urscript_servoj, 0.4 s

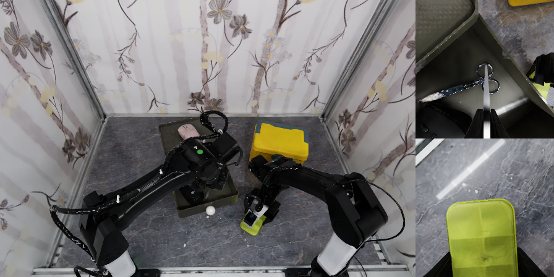R joints 29 100 62 -59 -20 -112, 199 -126 47, -29 23 -93, 64 77 -1, 67. L joints -50 96 94 -70 -6 -27, 257 32 209, 30 -15 -94, -38 -92 3, 7. Camera -119 61 886, 63 -1 -78, -1 -100 1
servoj([0.5044, 1.7465, 1.0748, -1.0363, -0.3434, -1.9569]) # right
rq_move(75) # right
servoj([-0.8765, 1.6807, 1.6492, -1.2140, -0.1116, -0.4775]) # left
rq_move(237) # left

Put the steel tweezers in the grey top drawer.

rq_move(119) # right
servoj([-0.8915, 1.6701, 1.4710, -1.0717, -0.1441, -0.5046]) # left
rq_move(255) # left
